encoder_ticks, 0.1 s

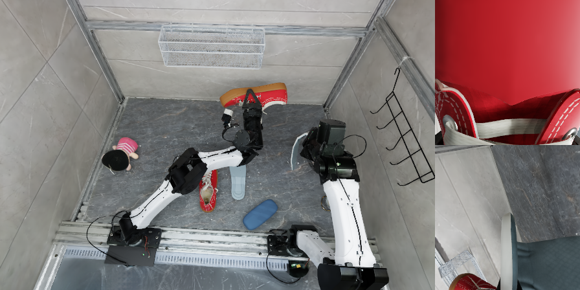R joints 1 56 64 -43 7 109, 303 -322 302, 81 -11 -57, -51 33 -79, 3. L joints -55 148 119 75 -54 -61, 465 -113 321, 90 13 42, -43 12 89, 85. Camera -174 -27 938, 56 3 -83, 6 -100 0
2056,2689,2780,1556,2130,3291,3,1428,3733,3399,2897,1434,1353,85

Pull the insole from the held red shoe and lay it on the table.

2061,2672,2790,1573,2078,3290,0,1426,3731,3391,2885,1443,1360,45
